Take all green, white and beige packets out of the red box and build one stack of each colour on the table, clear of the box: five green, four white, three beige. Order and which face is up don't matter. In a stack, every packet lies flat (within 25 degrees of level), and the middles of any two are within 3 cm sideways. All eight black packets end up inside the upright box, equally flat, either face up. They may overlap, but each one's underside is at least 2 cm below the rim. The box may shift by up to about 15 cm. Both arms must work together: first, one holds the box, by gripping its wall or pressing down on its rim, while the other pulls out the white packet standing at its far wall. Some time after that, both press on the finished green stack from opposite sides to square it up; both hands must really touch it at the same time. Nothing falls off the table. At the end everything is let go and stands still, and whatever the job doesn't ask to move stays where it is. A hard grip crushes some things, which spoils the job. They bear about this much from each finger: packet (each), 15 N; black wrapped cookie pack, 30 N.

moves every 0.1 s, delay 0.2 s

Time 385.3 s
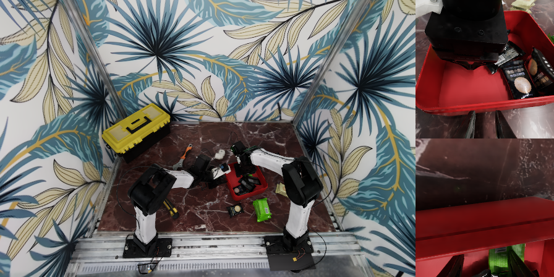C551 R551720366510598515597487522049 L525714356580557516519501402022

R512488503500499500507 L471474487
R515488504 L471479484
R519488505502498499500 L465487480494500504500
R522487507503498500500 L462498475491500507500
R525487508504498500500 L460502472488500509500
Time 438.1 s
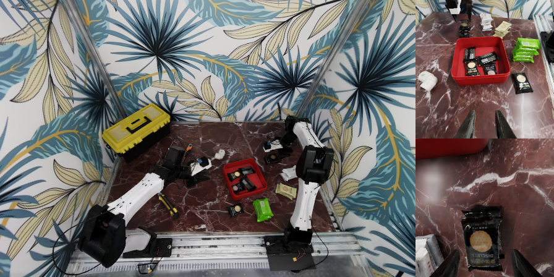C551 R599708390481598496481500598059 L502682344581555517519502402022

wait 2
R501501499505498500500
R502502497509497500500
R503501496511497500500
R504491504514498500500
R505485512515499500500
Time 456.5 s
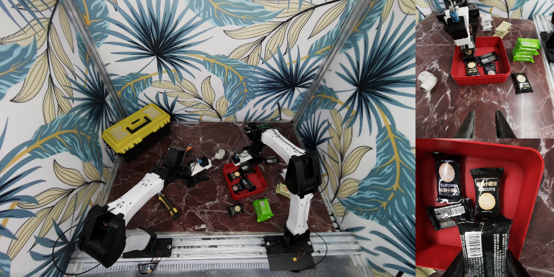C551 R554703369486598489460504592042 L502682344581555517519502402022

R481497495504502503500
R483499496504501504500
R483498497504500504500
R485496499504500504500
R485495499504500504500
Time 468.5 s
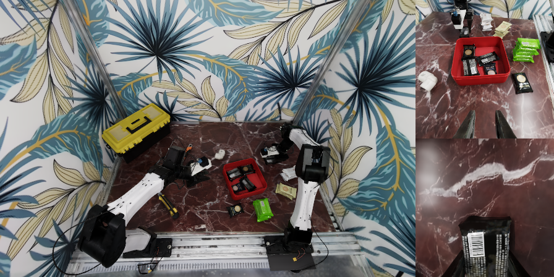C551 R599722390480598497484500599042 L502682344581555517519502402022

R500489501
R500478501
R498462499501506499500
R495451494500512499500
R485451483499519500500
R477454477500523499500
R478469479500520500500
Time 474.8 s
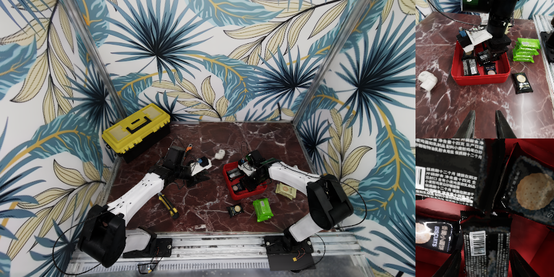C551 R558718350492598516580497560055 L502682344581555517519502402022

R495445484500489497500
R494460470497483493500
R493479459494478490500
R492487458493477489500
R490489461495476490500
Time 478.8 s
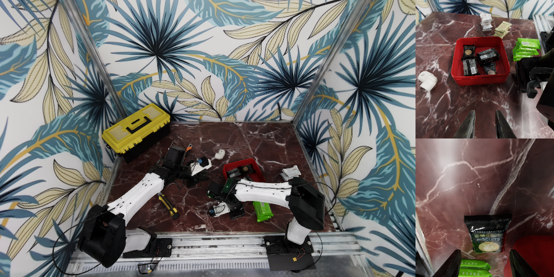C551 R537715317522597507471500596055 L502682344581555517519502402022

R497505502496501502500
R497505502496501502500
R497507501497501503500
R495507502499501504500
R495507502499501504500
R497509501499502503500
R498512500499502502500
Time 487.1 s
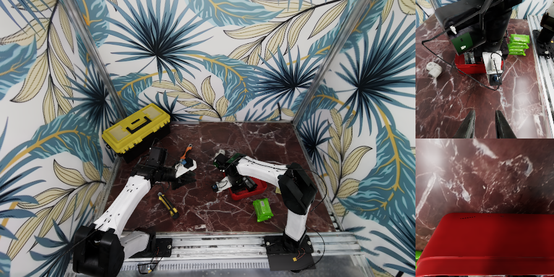C551 R540715345519598509467498594049 L487676339582555517519501402022

R504503497
R502502498
R501486498
R501471499
R503457498500503501500
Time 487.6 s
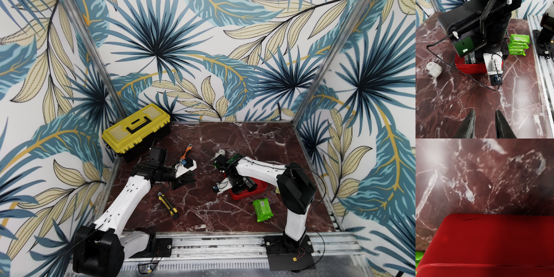C551 R541716345521598508467499594048 L487676339582555517519501402022

R504447497501506503500
R506453495501506503500
R509458492501513505500
R511465489500519506500
R514469487500524508495 L511504496496494502518
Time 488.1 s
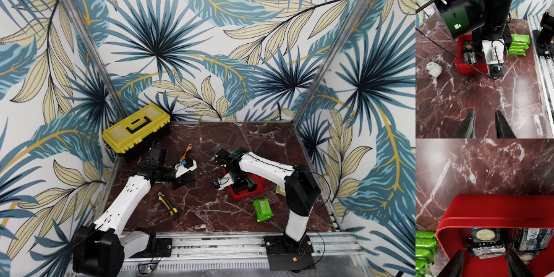C551 R542706345521597507469499595048 L487676339582555517519501402022

R514469486500527510495 L521507491492488504518
R515472485501527511495 L529510487489482505509
R517478482500528510500 L529515489485477505500
R519485480499528510500 L526517496484473506500
R519488481499528510500 L526518500483471506500
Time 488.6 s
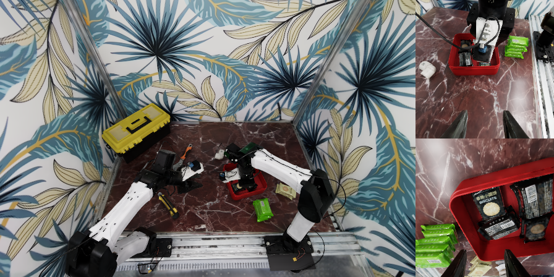C551 R549696342515599504497497600042 L495677334579558518525497403040

R519490481499528511500 L525517500484470506500
R517490483500528511500 L525518500484470506500
R516491484501527512500 L526518501485469507500
R515491486502527512500 L527513502486469506500
R515491487502527512500 L528509502488469505500
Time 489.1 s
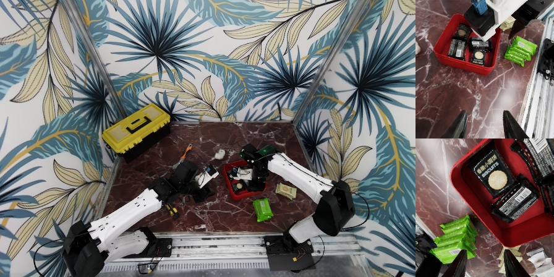C551 R559694335508600498531499595041 L507682327568570524548482414040

R514491489503527512500 L527509501488470505500
R513492489503527512500 L526512498487470506500
R513492489503527512500 L524514496486471507500
R513492490503527512500 L522516494486471508500
R514492490503526512500 L521518493486472508500
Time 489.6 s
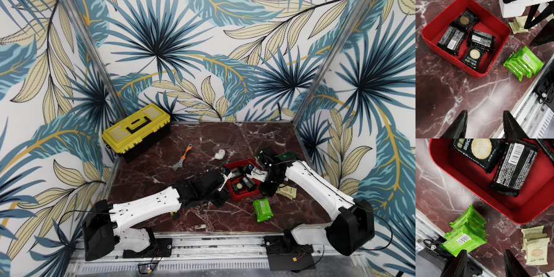C551 R569693329498600497561503579041 L521685323555578529571473435040

R514493490503526512500 L520520492486472509500
R514493489503525512500 L520522492486473509500
R513495488503525511500 L519523492486473510500
R512497488502524511500 L518524492486474510500
R509500488502523511500 L515525493487475511500
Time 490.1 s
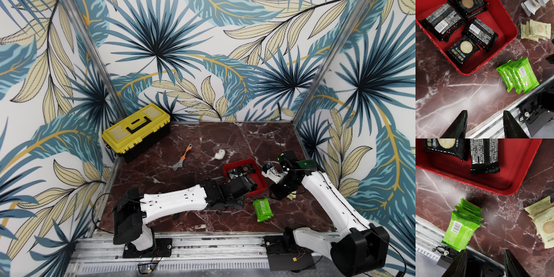C551 R578693325488599502584509553041 L535688319543586527588468464040

R506502490502520510500 L511525494488478511500
R502502492502516509500 L506524494490481510500
R498499497503510507500 L498520495494487509500
R497499499503509507500 L496519494495489509500
R497499500503508506500 L497518495495491509500
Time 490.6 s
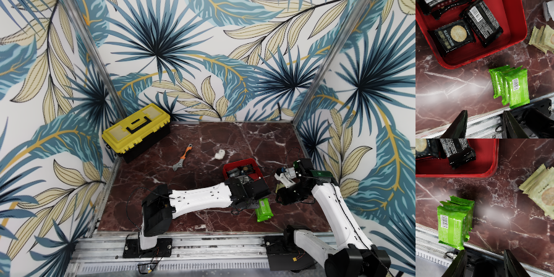C551 R584695320481598506595516528041 L546692317532592522595469492040

R498500500504509506500 L500518496496492508500
R498500501504508505500 L499520495496493508500
R498499502505508505500 L498520494496494509500
R498499504505507505500 L500519494496494508500
R498499504505507505500 L500518494495494508500
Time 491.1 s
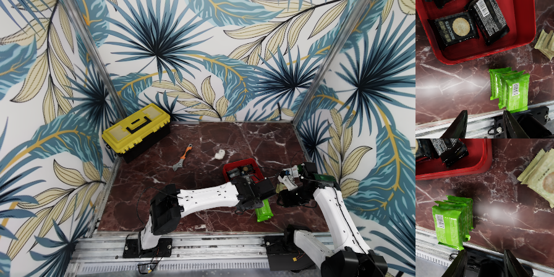C551 R585697318479597506596520518041 L548694317528594520596471503040

R497498505505505504500 L496518493496496508500
R496496506505503503500 L494516494497497508500
R496495507506502503500 L492516494499499507500
R496495507506502502500 L492515495499499507500
R496495507506502502500 L493515495500500507500
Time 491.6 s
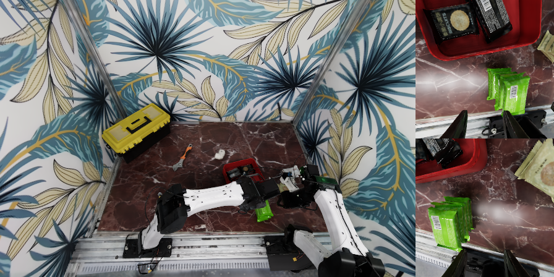C551 R586698317477597507597522512041 L550695316525595518596473509040

R496495507505501502500 L492515495500500507500
R497496506504501502500 L493513496500500506500
R497497504503500502500 L494509499500500504500
R498498503 L495505501501499503500
R499498501 L496504502
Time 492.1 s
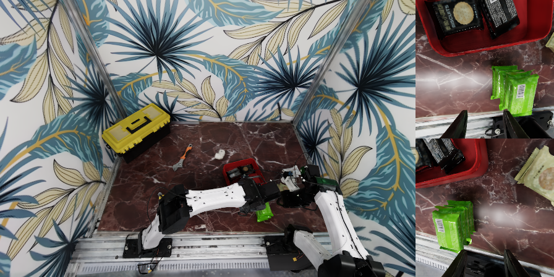C551 R585697318476596511597523512041 L550697315522596516597476509040

L497503502
L498503501
L499502500
hold
hold
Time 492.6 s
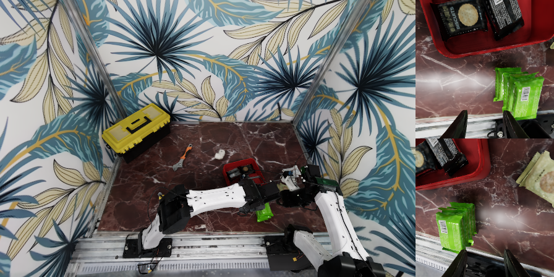C551 R585697319475596513596524512041 L549698315520596518597478510040

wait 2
R500513499 L502513499
R499526499 L503526499
R499538499 L505536499
R499541502 L510537499
R501526507 L513521500501500495500
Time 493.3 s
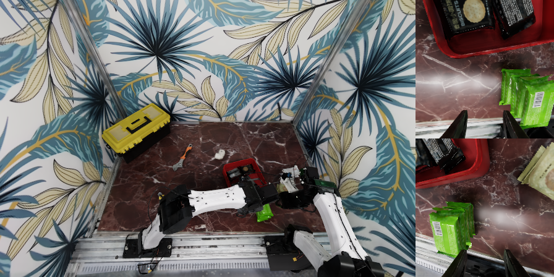C551 R584702317474596511596524512041 L547704314517597517598482510040

R501523508503501499500 L515515501501500494500
R500522509503500499500 L515512502501500494500
R499526505 L513516501501500495500
R499519504 L510514500500500496500
R496512505 L513509501500500496500
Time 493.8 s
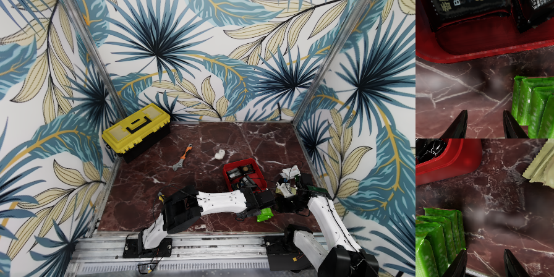C551 R584713317474596511596524511041 L548715314516597517598482510040

R493509505 L517503501501500496500
R491510502 L519501501501501495500
R494508501 L519497501501501495500
R496505501 L518493502501500495500
R497503501500502498500 L518492503501500495500
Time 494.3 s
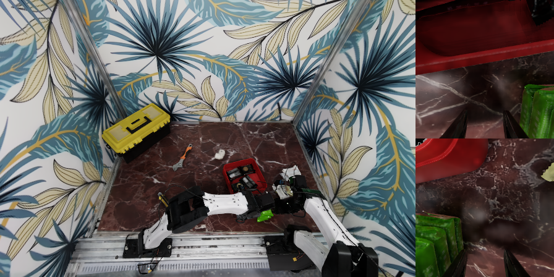C551 R581718318473596511596525513041 L549721314515598516598483510040

R497503500 L517493502500500496500
R497504499500502498500 L515493502500500496500
R497504499500502498500 L514493501500500497500
R497504499500502498500 L513493501
R499504500499502497500 L511494500
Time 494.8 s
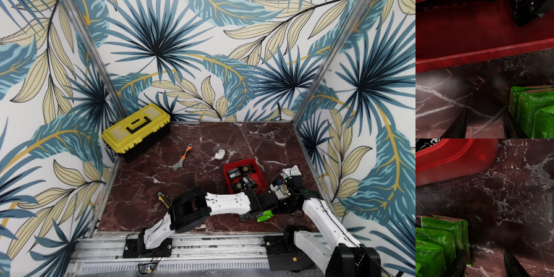C551 R579718318473596512596526513041 L553721315517597517598481510040

R501504500499502497500 L508494500
R501503500 L507493499
R501503500 L508493500500501497500
R501503500 L508493500500501497500
R501503500 L508493500500501497500
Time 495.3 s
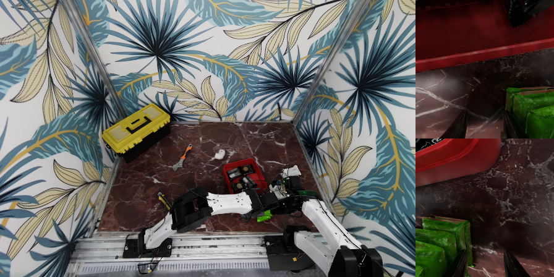C551 R578718317474596512596525512041 L554721315517597517598481511040

R501503500 L508494500500501497500
R501503499 L508494500500501497500
R500502499 L507495499500501497500
L506496499
L506497500
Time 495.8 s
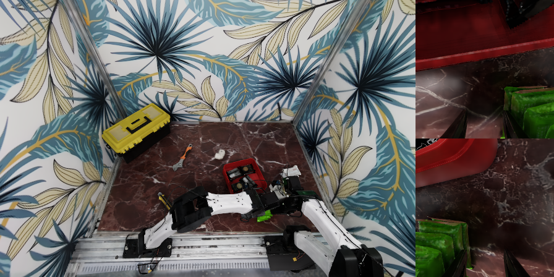C551 R578719318476596512597523511041 L554720315517597517598481510040

L506497500
L506497500
L505497500
L505497500
L505497500
L505497500
L504498500
L504498501
L504498500
L504498501
L504498501
L504498500
L504498501
L503498501
R501500500 L502498500
R502500500 L501498500
R503500500 L499498500
R504500500 L497499500
R505499501 L495499500
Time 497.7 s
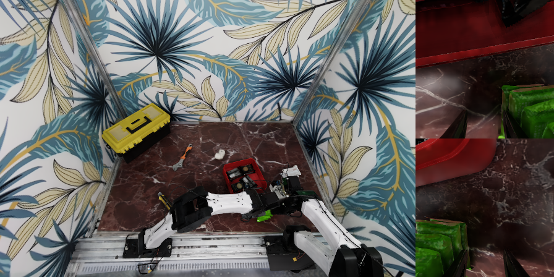C551 R579719318476596512597522511041 L555720315518597516598481510040

R506499500 L491499499
R508499501 L486498498
R510498501 L480497498
R514495501 L473493497500499504500
R516490501 L466490497499499506500
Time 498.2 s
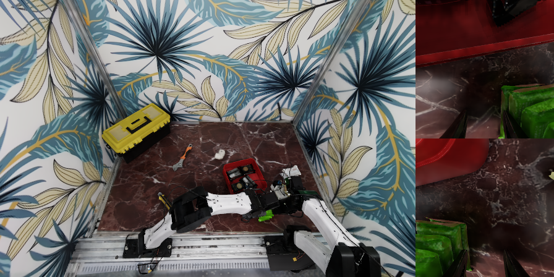C551 R580720318475596512597523510041 L557720315523596517596475509040

R517476503 L462478497499499508500
R516463504502497499500 L459469497499499510500
R514453503501497499500 L457461497499499512500
R512450497500497499500 L455457496498499513500
R510450495498498498500 L444459498498499516500
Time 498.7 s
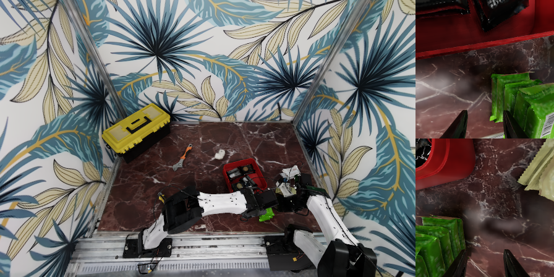C551 R586713320474596514596524510041 L556711315531593518594467509040

R509450494498499497500 L430464498499498519500
R507458495499500493500 L418481499499498522500
R508467496500502489500 L413494501499498523500
R508482494498503490500 L425508502499498523500
R510482497500504487500 L425513504499497524500
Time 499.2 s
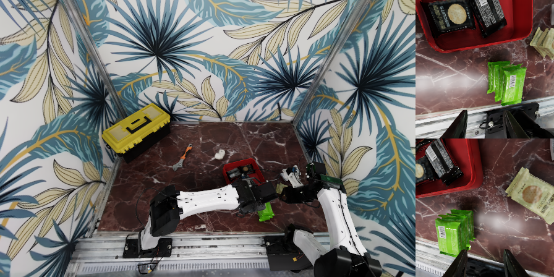C551 R588694323476596517597522513041 L548692313531593519594467508040

R511486498500505489500 L439514502500498521500
R512480503503505486500 L430512502500498522500
R514476505505507484500 L424506504501497521500
R514472508506507482500 L417504505501497522500
R515478506505507485500 L427505503500497521500
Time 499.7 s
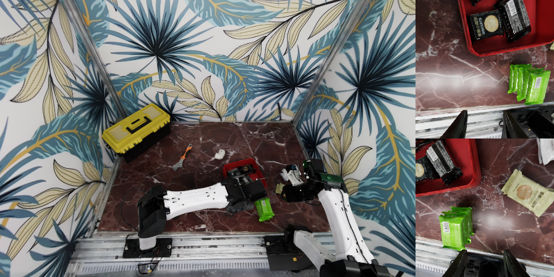C551 R588690323484597517598514513041 L537691314524595519596474510040

R515486503503508489500 L428506502500498521500
R515492500502507492500 L425508501500498522500
R512493500501505494500 L418509500500498524500
R511493501502503494500 L426507500500498522500
R510493501502503495500 L432506499499498521500
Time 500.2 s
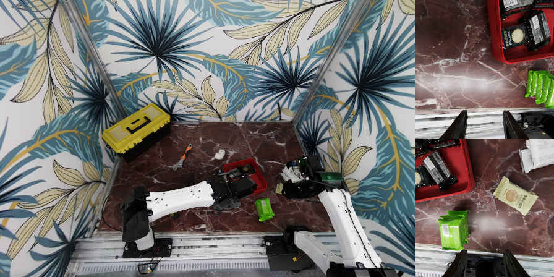C551 R588684325495597522599503510041 L523689316517596521597480512040

R508494501502502496500 L435509498499499521500
R506496501502502497500 L436510497498499521500
R503497500 L439509496498499521500
R502499500 L443508496498498520500
L446509496498499519500
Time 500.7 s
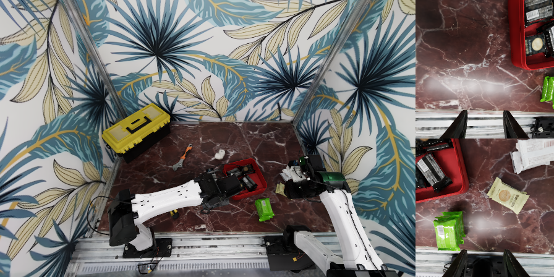C551 R591683325500597523600498508041 L510687317511597523598485513040

L447510495498499519500
L448509495498499519500
L449508494498498519500
L449509494497498519500
L452509494497498518500
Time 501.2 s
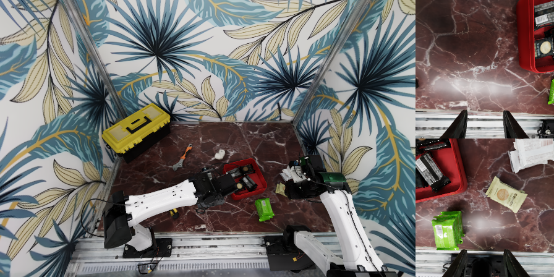C551 R591683324501597523600498508041 L505687318509597524598488513040

L454510494497499518500
L457510493497499517500
L458510493497499517500
L458510493497499517500
L459509493497499517500
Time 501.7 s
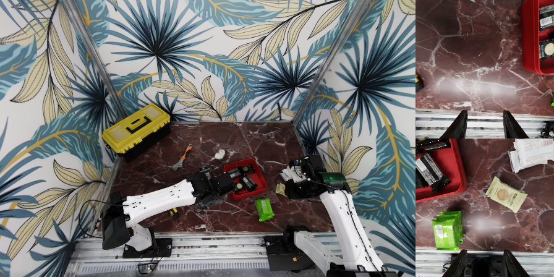C551 R591683324501597523600498508041 L503687318507597525599489513040

L463508493497499515500
L471505493497499513500
L478504493497500510500
L484502494497500508500
L489502495498500505500
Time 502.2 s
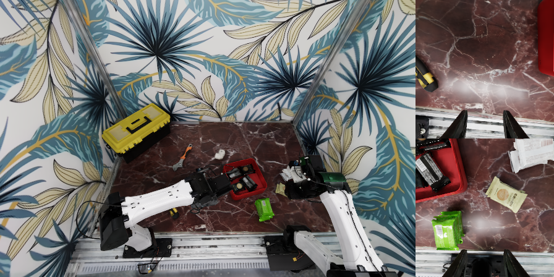C551 R591683324501597523600498508041 L497688318500597525599497514040

L493501496498500503500
L497501498
hold
hold
hold
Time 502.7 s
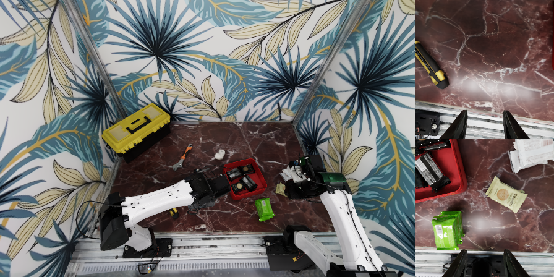C551 R591683324501597523600498508041 L493689316493597522599504514040

hold
hold
hold
hold
hold
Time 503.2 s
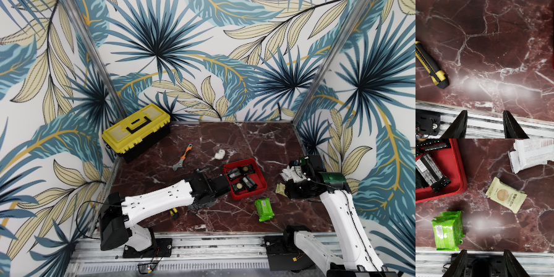C551 R591683324501597524600498508041 L493689316493597522599504514040

hold
hold
hold
hold
hold
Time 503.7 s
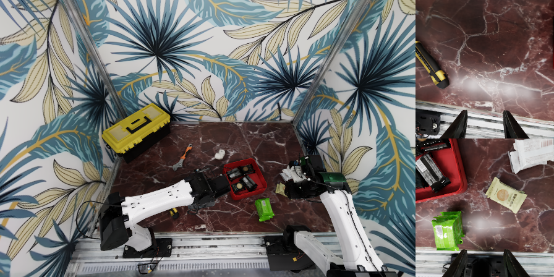C551 R591683324501597524600498508041 L493689316493597522599504514040

hold
hold
hold
hold
hold
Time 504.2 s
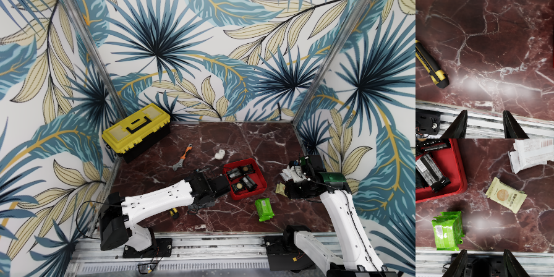C551 R591683324501597524600498508041 L493689316493597522599504514040

done
